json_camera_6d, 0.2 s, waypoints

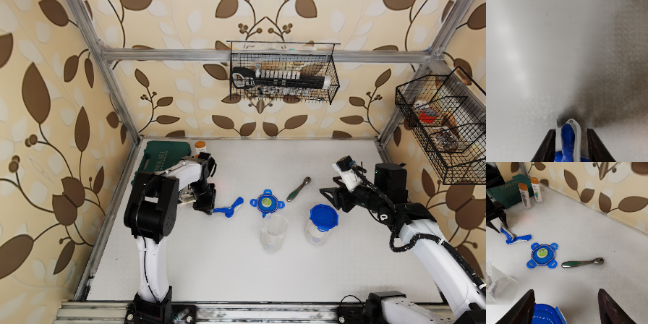R 264 72 793, -54 -18 82, 77 -49 40, 61. L -124 173 979, 14 66 74, 5 -75 66, 33. Camera 885, 0 -64 -77
{"right": {"position": [0.264, 0.072, 0.793], "rotation": [-0.327, -0.852, -0.409, 0.773, -0.490, 0.403], "gripper": 0.061}, "left": {"position": [-0.124, 0.173, 0.979], "rotation": [-0.989, 0.051, 0.137, 0.052, -0.751, 0.658], "gripper": 0.033}}

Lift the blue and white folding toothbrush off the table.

{"right": {"position": [0.263, 0.073, 0.793], "rotation": [-0.331, -0.849, -0.412, 0.763, -0.497, 0.413], "gripper": 0.060}, "left": {"position": [-0.125, 0.180, 0.986], "rotation": [-0.990, 0.048, 0.135, 0.052, -0.756, 0.652], "gripper": 0.032}}
